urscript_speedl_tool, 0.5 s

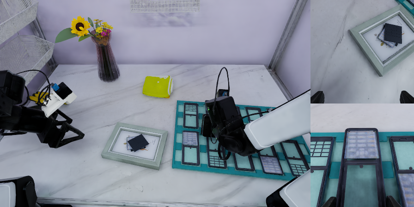R 196 516 455, 10 59 80, 99 1 -13, 53. L -249 434 369, 58 71 39, 65 -13 -75, 85. Camera 558, -2 68 73, 100 2 0

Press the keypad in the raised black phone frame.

speedl(in_tool([-0.018, -0.001, 0.015, 0.00, 0.00, 0.00]), a=5) # right
rq_move(146) # right
speedl(in_tool([0.000, 0.000, 0.000, 0.00, 0.00, 0.00]), a=5) # left
rq_move(26) # left
